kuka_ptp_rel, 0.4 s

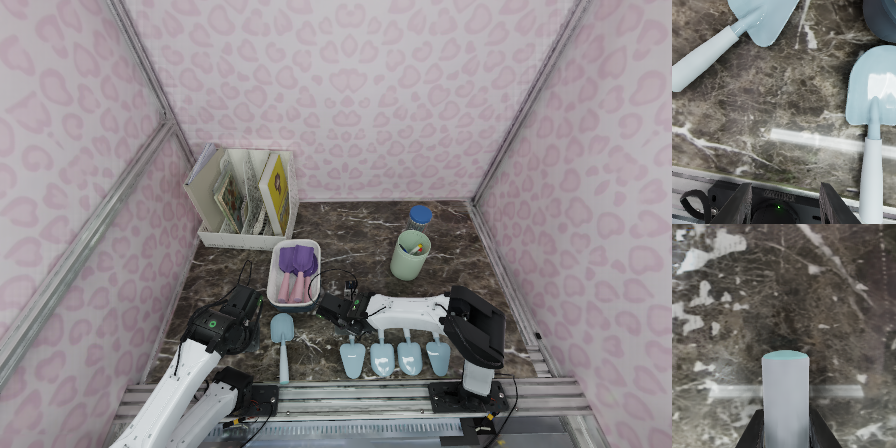R joints 64 107 68 -41 18 63, 200 2 30, 33 1 -94, 2 -100 0, 23. L joints -21 43 42 -79 -12 -26, 123 297 121, 23 12 -97, 13 -99 -10, 44. Camera -119 60 894, 64 -2 -77, -2 -100 1

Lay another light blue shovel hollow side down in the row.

R: PTP_REL {A1 -0.06, A2 -0.02, A3 -0.04, A4 -0.01, A5 -0.07, A6 -0.07}
R: GRIP(0.0)
L: PTP_REL {A1 0.03, A2 -0.32, A3 -0.27, A4 -0.19, A5 -0.11, A6 0.00}
L: GRIP(44.3)
